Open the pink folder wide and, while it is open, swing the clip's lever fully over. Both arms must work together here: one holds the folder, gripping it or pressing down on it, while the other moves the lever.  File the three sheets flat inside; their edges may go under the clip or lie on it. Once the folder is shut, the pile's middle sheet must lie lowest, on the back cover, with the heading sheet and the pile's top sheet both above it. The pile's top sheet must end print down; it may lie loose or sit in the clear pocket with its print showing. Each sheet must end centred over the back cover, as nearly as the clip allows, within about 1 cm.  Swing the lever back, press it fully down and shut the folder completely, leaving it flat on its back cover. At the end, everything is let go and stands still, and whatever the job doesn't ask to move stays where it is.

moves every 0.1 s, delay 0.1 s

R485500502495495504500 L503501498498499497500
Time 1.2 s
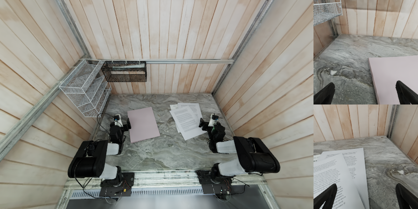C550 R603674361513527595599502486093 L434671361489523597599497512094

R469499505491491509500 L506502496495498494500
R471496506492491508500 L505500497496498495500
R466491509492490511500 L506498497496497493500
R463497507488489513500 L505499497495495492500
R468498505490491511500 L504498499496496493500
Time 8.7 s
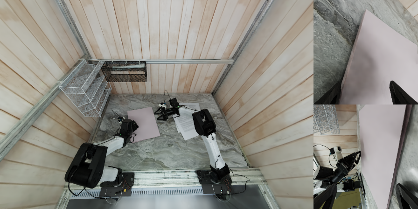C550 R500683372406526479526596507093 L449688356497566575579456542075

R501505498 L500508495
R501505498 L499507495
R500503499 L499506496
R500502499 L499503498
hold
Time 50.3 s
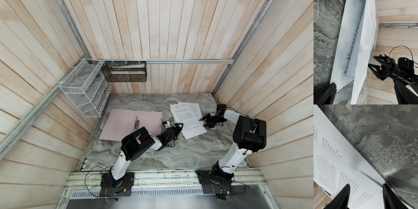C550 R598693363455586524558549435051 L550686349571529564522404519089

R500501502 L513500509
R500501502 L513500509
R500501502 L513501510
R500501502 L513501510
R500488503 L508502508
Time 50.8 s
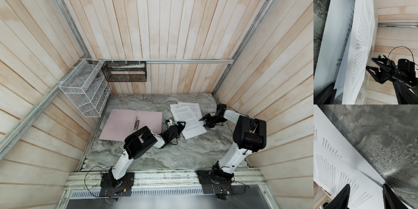C550 R598693363455586524558549435051 L555685353572528563521404519089

R500475503 L504502504
R501463507 L501501502
R503450515505500499500 L501500502
R505451526511500499500 L501496501502501501494
R505457531515500498500 L501494499504501503494
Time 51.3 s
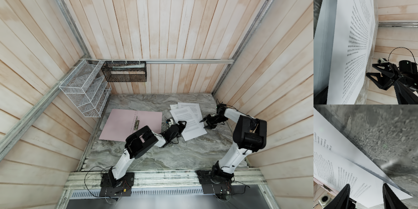C550 R598690358454588514557541429051 L557686354572529563522404519088

R505464528519500502500 L501490498506500504489
R506465528524501506500 L501486497507500505492
R507462531529501509500 L499484499507500506478
R507459531533501511500 L500482498507500506482
R507452535537501511500 L502479497506500506471
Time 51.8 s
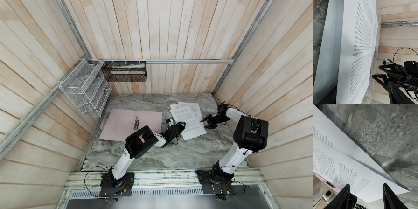C550 R598689356449585514554545429051 L556688354570533564530406516064

R506446538539501511500 L503476496507500505479
R506444540540500511500 L502474497508500504460
R506444539540500511500 L502475498510501503470
R505444538540500510500 L501475499511501499482
R505443536540500510500 L502475499512501495500
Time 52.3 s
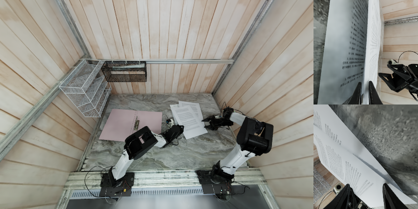C550 R599687357437572530542563435051 L555689353567536564538408512011

R505441536541500510500 L502475499513502491491
R505440536541500510500 L501479498513502490493
R505439534541500509505 L497475496509502492500
R505438534541500509505 L492476495504501495500
R506436532541501510500 L487469494502502493500
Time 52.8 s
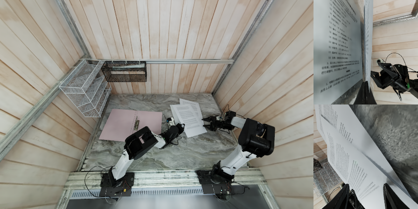C550 R598685360429555544528580447055 L556681353571523567530405500001

R507435532540501510500 L484459492502503491500
R506434530540500509500 L477457489501505487500
R506433530541499508500 L471457488501506483500
R506433527540499507500 L470462486501507481500
R507435524538498506500 L475463486502508481500
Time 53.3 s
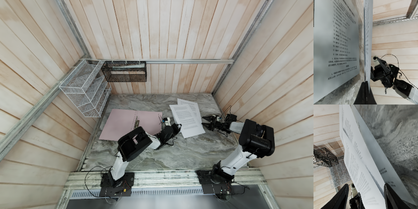C550 R597682363425534557512592461056 L547677350574520564525403502001

R507437522536498504500 L482461486503508481500
R507441519532497501500 L490462489504506484500
R506444515530496499500 L491463490504505486500
R505445513529495498500 L491466490504505487500
R504448510528495497500 L489469491504504488500
